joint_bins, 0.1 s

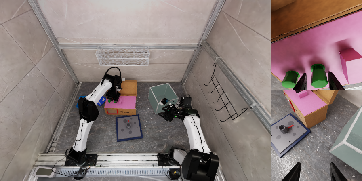R joints -11 64 50 -48 -43 -52, 269 -243 200, 46 61 -65, 79 -61 -1, 50. L joints -24 137 136 -91 0 -4, 410 121 128, -4 2 -100, -34 -94 0, 36. Camera -131 -48 905, 65 -1 -76, 0 -100 1

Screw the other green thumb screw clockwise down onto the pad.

128 128 128 128 128 128 133 128 128 129 128 128 128 97
